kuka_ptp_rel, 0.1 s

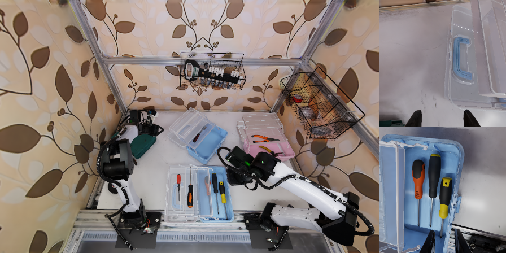R joints 50 68 62 -71 -1 43, 143 -129 162, 15 19 -97, 14 -97 -17, 17. L joints 7 110 78 -24 40 18, 476 255 119, 52 -57 -63, -51 -80 31, 40. Camera -130 60 882, 64 1 -77, 1 -100 0

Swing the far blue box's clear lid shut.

R: PTP_REL {A1 -2.17, A2 -0.49, A3 -1.01, A4 2.31, A5 -0.76, A6 -4.75}
R: GRIP(16.6)
L: PTP_REL {A1 -0.04, A2 -0.54, A3 -0.81, A4 0.44, A5 -0.10, A6 -0.31}
